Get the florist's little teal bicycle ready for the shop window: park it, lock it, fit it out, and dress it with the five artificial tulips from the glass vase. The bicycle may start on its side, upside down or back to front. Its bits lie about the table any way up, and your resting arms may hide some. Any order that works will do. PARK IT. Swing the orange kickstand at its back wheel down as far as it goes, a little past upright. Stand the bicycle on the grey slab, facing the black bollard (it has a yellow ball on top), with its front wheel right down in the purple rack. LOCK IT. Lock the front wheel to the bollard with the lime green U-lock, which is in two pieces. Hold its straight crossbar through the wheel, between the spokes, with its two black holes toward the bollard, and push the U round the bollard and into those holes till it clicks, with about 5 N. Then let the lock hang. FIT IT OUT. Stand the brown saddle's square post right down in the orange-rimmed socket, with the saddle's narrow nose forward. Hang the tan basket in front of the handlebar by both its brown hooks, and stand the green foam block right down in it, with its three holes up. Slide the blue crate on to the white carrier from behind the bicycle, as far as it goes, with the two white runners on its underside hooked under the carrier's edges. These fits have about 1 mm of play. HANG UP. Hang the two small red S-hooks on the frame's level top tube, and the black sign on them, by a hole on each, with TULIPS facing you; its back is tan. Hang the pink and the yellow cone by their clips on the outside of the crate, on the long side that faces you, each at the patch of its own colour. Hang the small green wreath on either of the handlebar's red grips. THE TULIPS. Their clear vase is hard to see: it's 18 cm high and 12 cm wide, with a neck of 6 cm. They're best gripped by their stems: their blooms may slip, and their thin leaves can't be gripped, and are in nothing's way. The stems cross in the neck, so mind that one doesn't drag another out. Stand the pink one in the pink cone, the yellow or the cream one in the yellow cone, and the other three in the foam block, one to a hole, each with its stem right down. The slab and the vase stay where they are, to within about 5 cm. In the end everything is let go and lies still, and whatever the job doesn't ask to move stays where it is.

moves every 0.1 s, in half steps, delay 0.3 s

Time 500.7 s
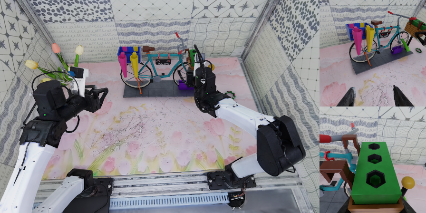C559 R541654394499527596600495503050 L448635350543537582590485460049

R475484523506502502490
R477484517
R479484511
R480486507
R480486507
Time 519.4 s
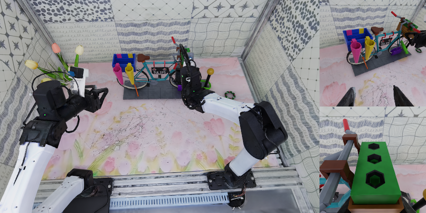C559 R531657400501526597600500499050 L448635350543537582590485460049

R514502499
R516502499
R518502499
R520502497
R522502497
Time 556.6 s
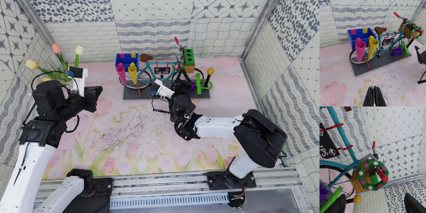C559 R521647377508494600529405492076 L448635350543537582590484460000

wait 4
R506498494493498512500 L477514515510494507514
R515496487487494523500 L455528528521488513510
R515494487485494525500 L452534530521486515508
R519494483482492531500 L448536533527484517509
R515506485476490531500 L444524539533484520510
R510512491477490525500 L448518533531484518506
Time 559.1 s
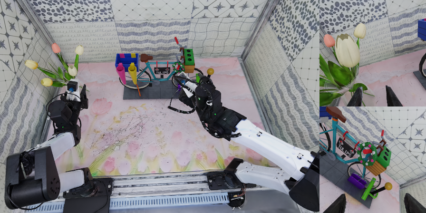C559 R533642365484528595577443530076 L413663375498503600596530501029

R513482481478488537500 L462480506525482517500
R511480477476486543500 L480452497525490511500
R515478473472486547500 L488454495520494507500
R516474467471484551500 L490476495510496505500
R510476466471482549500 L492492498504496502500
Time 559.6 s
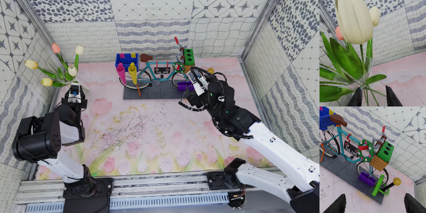C559 R538640363474534590585463538076 L404669380486491599591539517029

R506480468474482543500 L492496498
R500484470476482537500 L494498498
R493486476483484527500 L496502500
R493484478485486525500
R497480480487488523500
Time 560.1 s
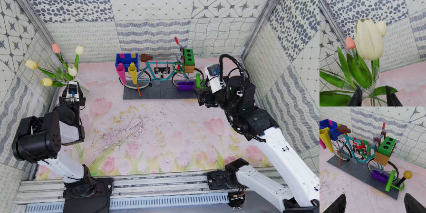C559 R544638359461538584589492545076 L403664380484484598589540521029

R503476480487490525500
R505474480487490525500
R501476480489490521500
R497480484491492516500
R493482488495494510500
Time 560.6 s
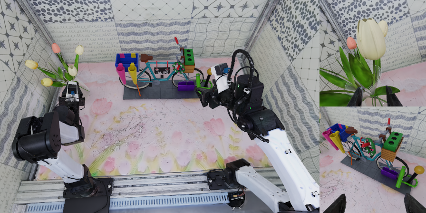C559 R545638357452540578587508549076 L403664380484484597589540522029

R494482492498496508500
R498480494500498506500
R500482494
R500484496
R502490498
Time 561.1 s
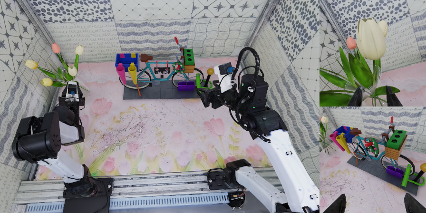C559 R545637355447539575584516551076 L403664380484484597589540522029

hold
hold
hold
hold
hold
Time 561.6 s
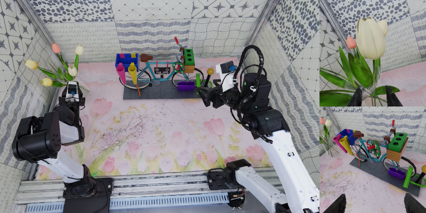C559 R544634355445538575584518552076 L403664380484484597589540521029

L499496512500500496500
L499490524500500492500
L498492530500500492500
L496500530498500492500
L501510522494502494500
L503512520494502494500
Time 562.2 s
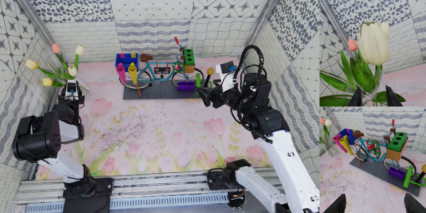C559 R545635354445538575584518552076 L402662382483482597589540523029

L503508518496502496500
L503508518
L505508518496502496500
L505506514496502496500
L505504514
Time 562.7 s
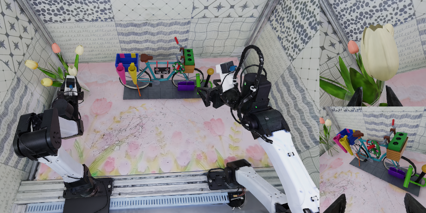C559 R545635354445538575584518552076 L400661386482483597589539523029

L505508510
L506510506
L508510504
L508508502
L508508502
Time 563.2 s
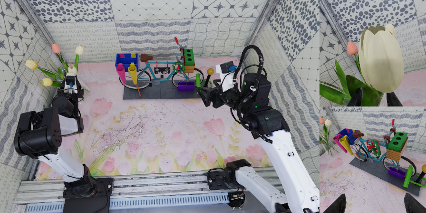C559 R545635355446538575584518552076 L400661388482483597589539523029

L506506502
L506506502
L502504502
hold
hold
hold
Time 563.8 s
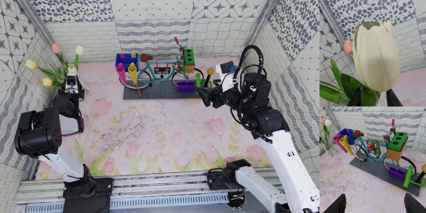C559 R545635355446538575584518552076 L401662389483484597590538522029

hold
L500498500502500500495
L500498500502500500495
L500498500500500500495
L500496500502500500495
L500496498502500500495
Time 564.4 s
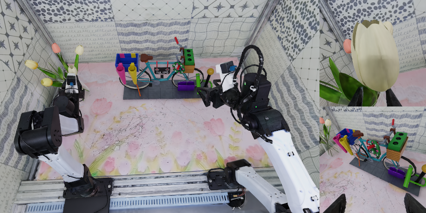C559 R545635355446538575584518552076 L401663389483485597590537522027

L500496498502500500495
L500496498502500500495
L500496498502500500495
L500496498502500500495
L500498498500500500495
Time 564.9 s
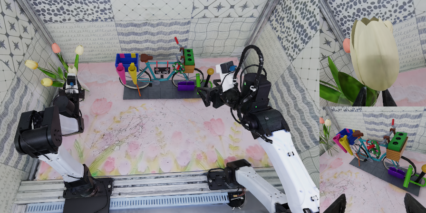C559 R545635355446538575584518552076 L401663389483485597590537522018

L500498500500500500495
L500500500500500500495
L500500500500500500495
L500500500500500500495
hold
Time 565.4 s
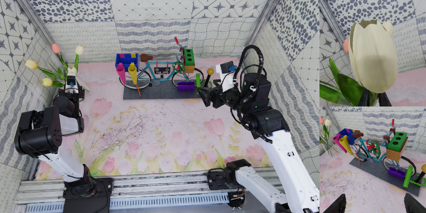C559 R545635355446538575584518552076 L401662389483484597590537522008

hold
hold
hold
hold
L500500500500500500509
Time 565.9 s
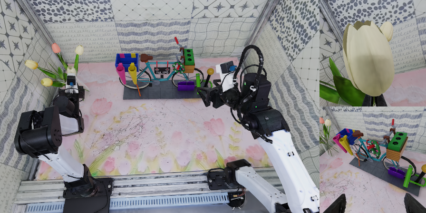C559 R545635355446538575584518552076 L401662389483484597590537522002

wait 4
L500486498496500496500
L500470498495500490509
L500456498491500486500
L500448500491500484500
L498454502487500481500
L496468504483500481500
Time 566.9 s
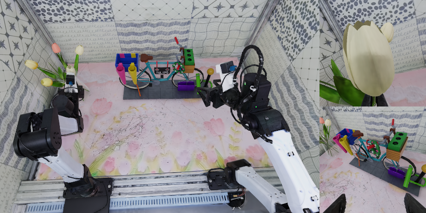C559 R545635355446538575584518552076 L401660388482486597591535522003

L498474502483500483500
L500474498485500485500
L502472494487500487500
L506466492489500489500
L506460492490500492500
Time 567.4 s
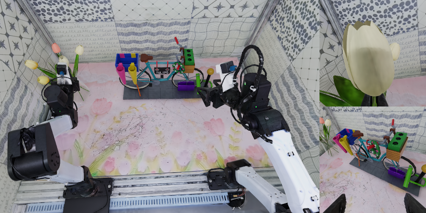C559 R545635355446538575584518552076 L401649389481490598594527521003

L506456492492500492500
L502454492492500492500
L502456492492500494500
L502450492492500494500
L503446490492500492500
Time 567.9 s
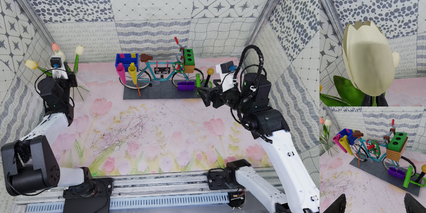C559 R545635355446538575584518552076 L401641388481496598595523520003

L502434492492500492500
L500424492491500490500
L498422494491500490500
L498424494489500489500
L494432494487500487500
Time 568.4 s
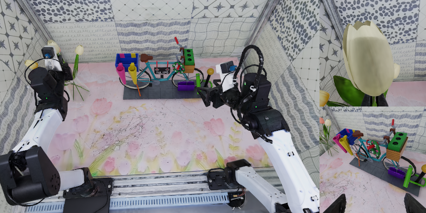C559 R545635355446538575584518552076 L401629388481499598596519519003

L492434496487500487500
L488438497485502487500
L488450505483502487500
L488486505483502489500
L494516504482502491500
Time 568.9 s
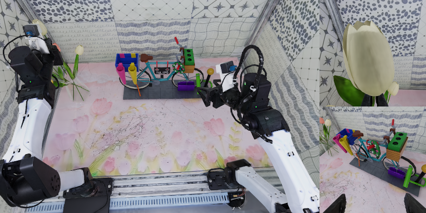C559 R545635355446538575584518552076 L401609388481500598597514519003

L500534500484504495500
L500526502488504497500
L500514500494504498500
L498508500
L498504500
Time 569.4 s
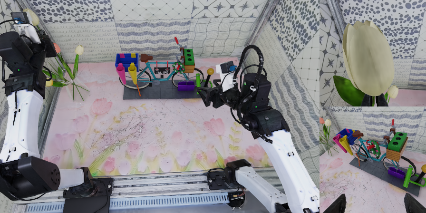C559 R545635355446538575584518552076 L399603388480506598598511519003

hold
hold
L502496500
L500494500
L500494500
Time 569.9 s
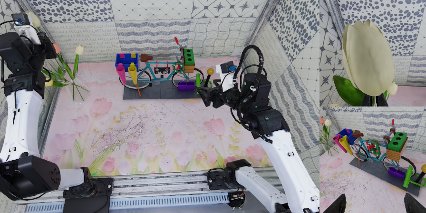C559 R545635355446538575584518552076 L399605388482509598598510518003

L500494500
hold
hold
hold
hold
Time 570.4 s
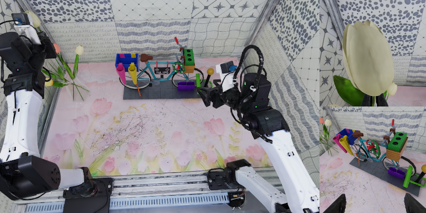C559 R545635355446538575584518552076 L399605388482509598598510517003

hold
R472502497506486502481 L527506487500508500490
R444502493510474507481 L553512475498516500496
R438506493510472507490 L560514471498518500500
R430514488510468507481 L576516460498524500500
R432512489512466507481 L582516456498528500500
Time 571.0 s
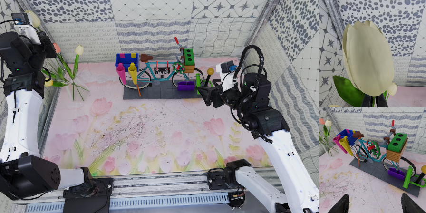C559 R544634355444537575583517553062 L400605388482509598598510517002

R429510486514464507490 L590524455496530500500
R425508486514462507483 L594528455494532500499
R425506484514462507483 L597530453494532500499
R425506484516462509491 L595534453492532500499
R445506485512472507500 L570530464494524500499
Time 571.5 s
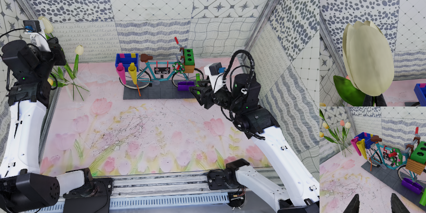C559 R532635354430529565571517568035 L413606382497509600600509502001

R445508483512472507500 L568530463494524500499
R443506483514470507500 L572532462494524500499
R433510481514464507500 L586536456492530500499
R447512483510472505500 L566528463494524500499
R447510481512472505500 L564526461494522500499
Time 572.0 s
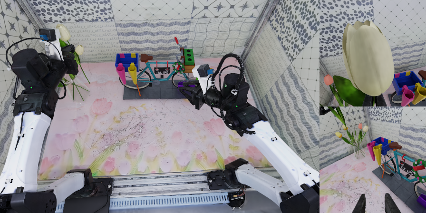C559 R521634353418521554557514581022 L428609375513510599599508486001

R443508479514470505500 L570530460494524500499
R433512479514464505500 L587536452492528500499
R449516481510472503500 L562532463494522500499
R449510479512472505500 L560530463494522500499
R445500477514470507500 L564532461494522500499
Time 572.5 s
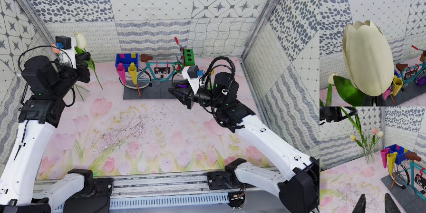C559 R510635352410514541542510590022 L442612368530512595595507470001

R435502477516464509500 L582536454494528500499
R449504479512472505500 L562530461494520500499
R449492479516472507500 L556528465494518500499
R445480477518468509500 L560528463494518500499
R439482479517466511500 L570532458494524500499
